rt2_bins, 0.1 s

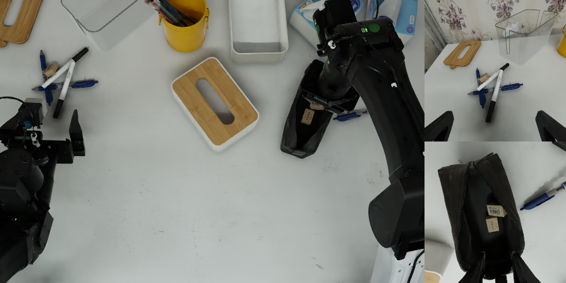R 418 -229 95, -4 -5 -100, -48 -88 6, 29. L 383 304 107, 93 5 -37, 0 -99 -13, 89. Camera 153 6 868, 23 -2 -97, 0 -100 2

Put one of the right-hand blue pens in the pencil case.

0 128 121 128 126 126 114 173 128 128 128 128 128 128 0
